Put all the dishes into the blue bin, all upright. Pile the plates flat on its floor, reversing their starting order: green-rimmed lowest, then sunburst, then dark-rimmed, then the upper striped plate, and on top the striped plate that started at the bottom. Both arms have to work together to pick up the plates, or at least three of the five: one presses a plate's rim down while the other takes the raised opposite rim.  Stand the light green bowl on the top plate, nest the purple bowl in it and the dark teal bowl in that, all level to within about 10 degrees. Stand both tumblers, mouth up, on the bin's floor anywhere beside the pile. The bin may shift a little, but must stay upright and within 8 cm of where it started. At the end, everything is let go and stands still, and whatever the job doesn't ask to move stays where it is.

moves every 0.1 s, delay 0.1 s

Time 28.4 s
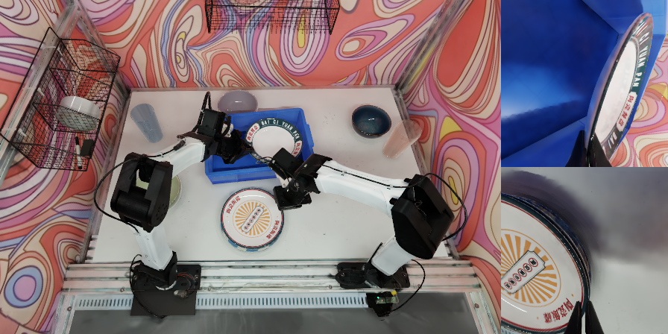C562 R523712324479598499596521521002 L499705373571564528558424529005

R503508495500500496500 L495536501499496504496
R503508495499500496500 L494535499498496505496
R504508494499500496500 L494533499498496505496
R504507495499500497500 L494530499498496505496
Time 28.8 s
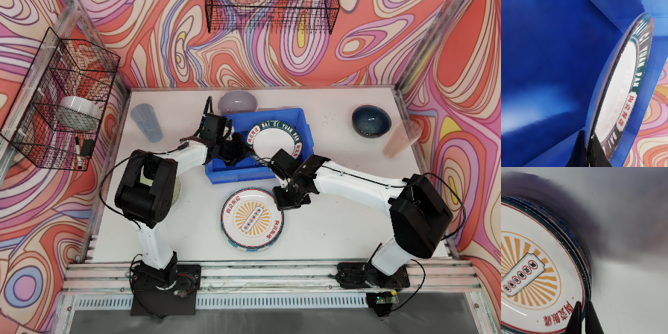C562 R522713324480598500596520521002 L500710373571564529558423528005

R504505496 L494529499498496504496
R502502498 L493531498497496505496
L492532497497496505496
L492529497497496505496
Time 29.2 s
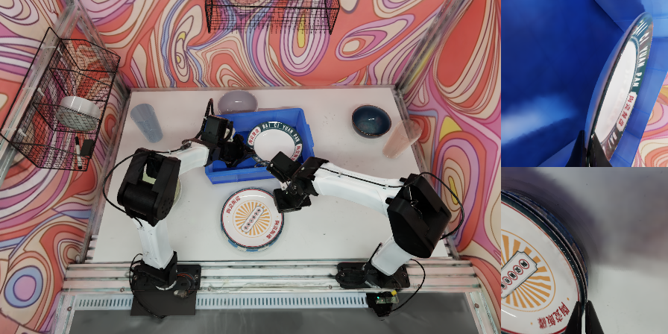C562 R523715323482598499596518520002 L500713374571564529557423527005

L492526497497497505496
L492523497497497505496
L492522497497497505496
L492521498497497505496
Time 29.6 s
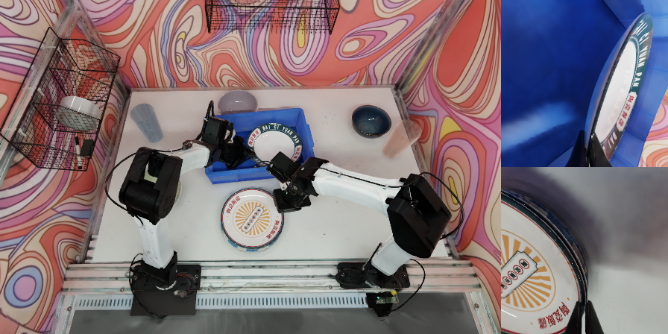C562 R523715323482598499596518520002 L500714374571564529558423528005

L492521498498497505496
L492520497497497504496
L493514497498497503496
L496506499
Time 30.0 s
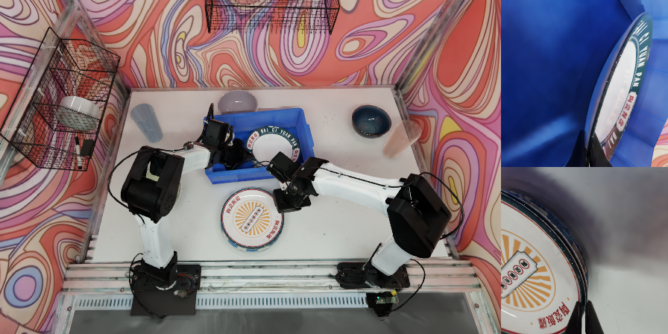C562 R523715323482598499596518520002 L499719373569566529559425530005

L498500501
hold
hold
hold
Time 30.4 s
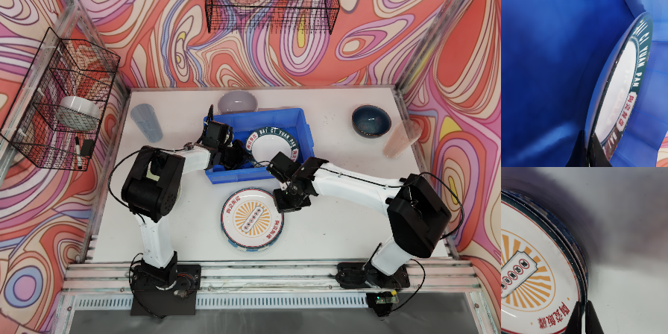C562 R523715323482598499596518520002 L499719373568567530560426530005

hold
L499500499499500501524
L499500499499500501524
L499501498499500501518
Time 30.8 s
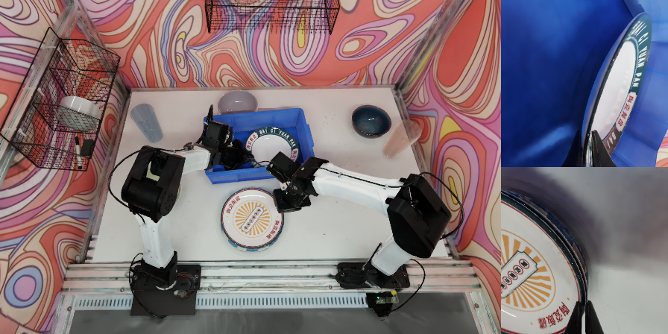C562 R523715323482598499596518520002 L499719374568567530559425530018

L499501498
L499501498
L499501498
L496499496497500505500
L492496495495500510500
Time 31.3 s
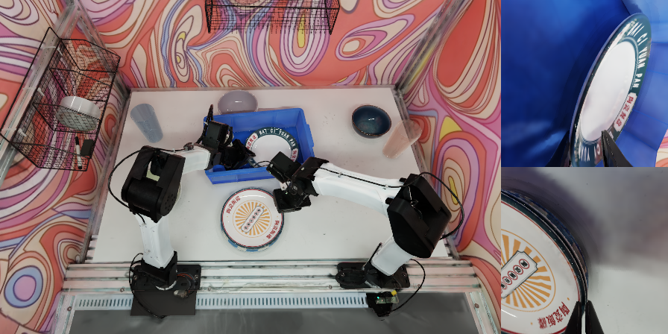C562 R523715323482598499596518520002 L499719373568567530559426531027

L486487493496500509500
L482480491498501507500
L483471490500501502500
L488462493502501498500
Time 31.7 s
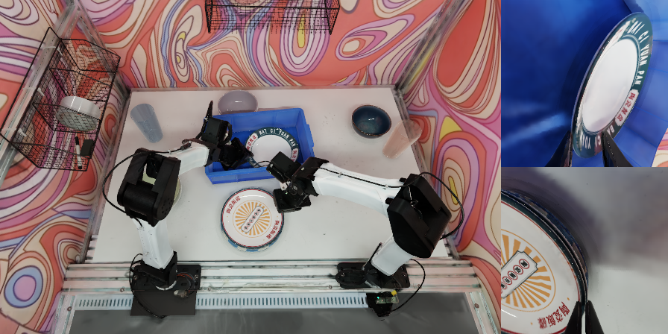C562 R523715323482598499596518520002 L496715372564571528564430532027

L492456495503502495500
L497469494501503496500
L497470490500504496500
L495470485499504496500
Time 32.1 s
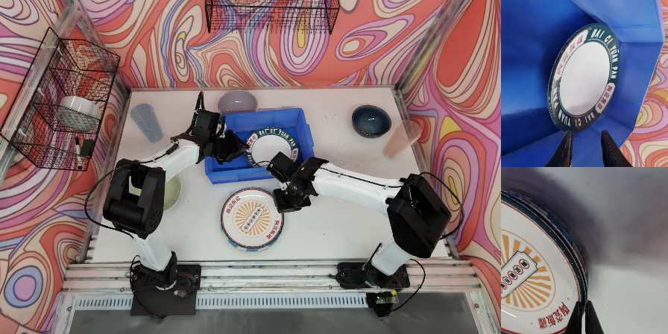C562 R523715323482598499596518520002 L494702372567567532561426528027

L494466482500504496500
L490469474500505498500
L487479465499505501500
L484492457497506503500
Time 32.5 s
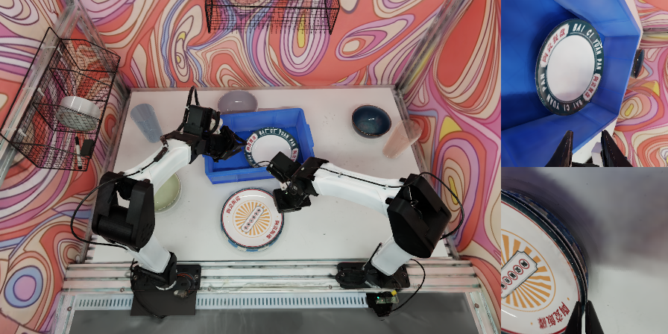C562 R523715323482598499596518520002 L492691368570563533558423524027

L481504451494506505500
L480512449492506506500
L480514449492506506500
L480514449493506506500
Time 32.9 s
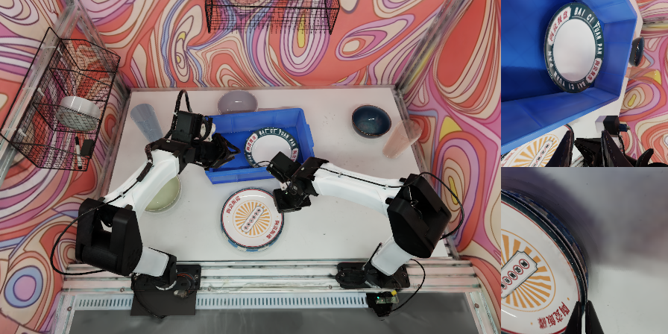C562 R523715323482598499596518520002 L486687356569565532562424521027

L481514449493507505500
L481513449493507505500
L481514449492507505500
L481515448492507504500
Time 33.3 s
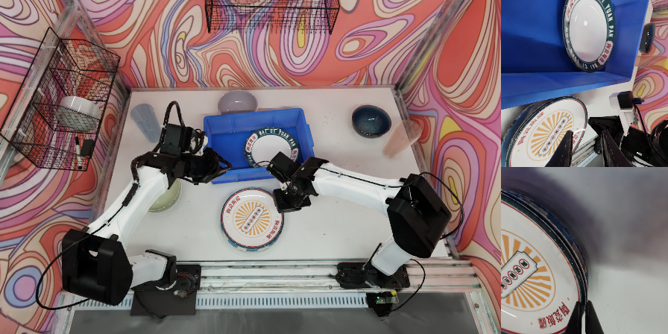C562 R523715323482598499596518520002 L480687344567568529566427519027

L481516447492507504500
R500503500 L482520447491507503500
R500505500 L483523447491508503500
R500507500 L485529449490507502500
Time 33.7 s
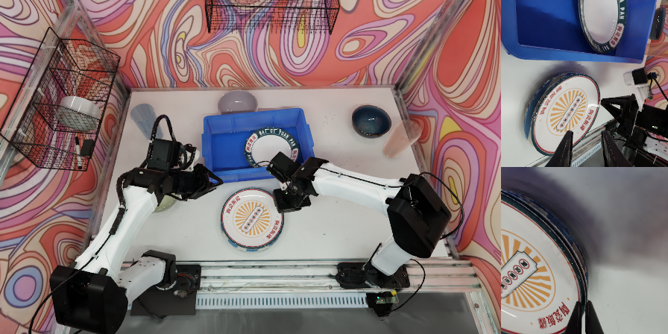C562 R523715323482598499596518520002 L474688331566571526569430517027

R499508500 L487531453490507501500
R498507501 L491526462491506500500
R497507501 L494523468492506500500
R497507500 L496521472493506500500
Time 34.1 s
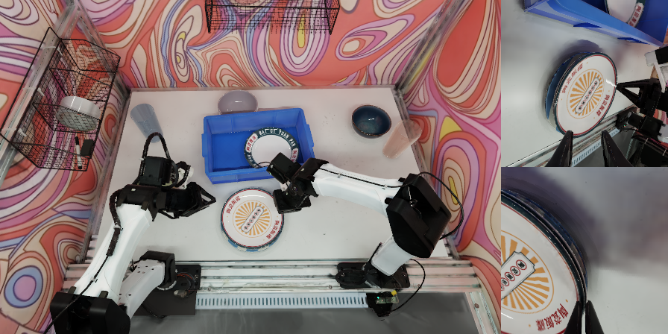C562 R523716323482598499596518520002 L469694321565573522571432516027

R496508500 L496521473493505499500
R496508500 L496518475493504499500
R496508500 L497516477493504499500
R496509500 L499514479492504499500
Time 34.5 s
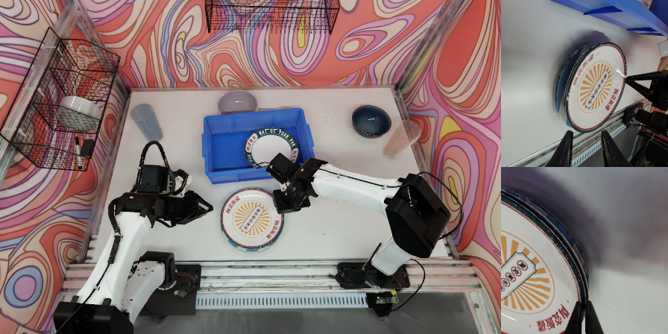C562 R523716323482598499596518521002 L467698317565573521572432514027

R496509499 L499514479492504498500
R495510499 L499514479492503498500
R495510499 L499514479492503498500
R495510500 L501512480492503498500
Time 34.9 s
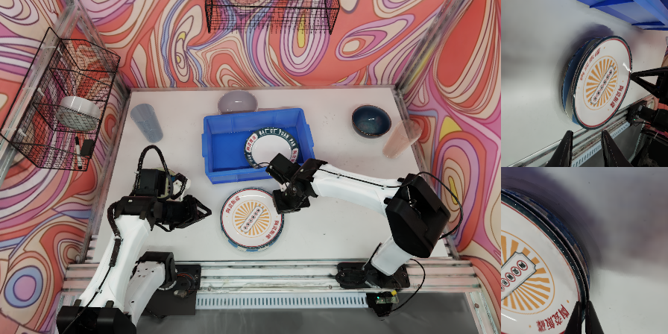C562 R523716322482598499596518520002 L466700314564574520573433513027

R495510500 L502510483492503498500
R496510500 L502509484492503498500
R496509500 L502508486492502498500
R496509500 L502508486492502497500
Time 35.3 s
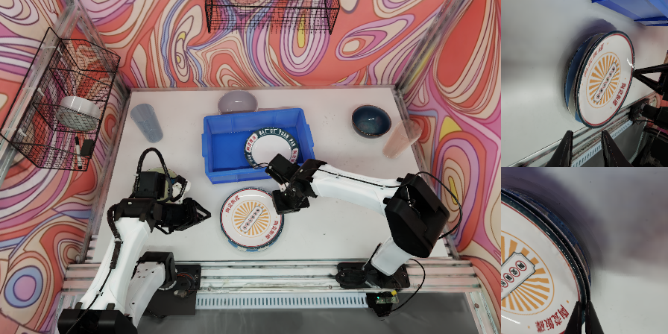C562 R522716322482598499596518520002 L465701313564574519573433512027

R497508500 L503507486492501497500
R499506500 L503507486492501497500
R501505500 L503505488493501498500
R502504499 L502503492495501499500
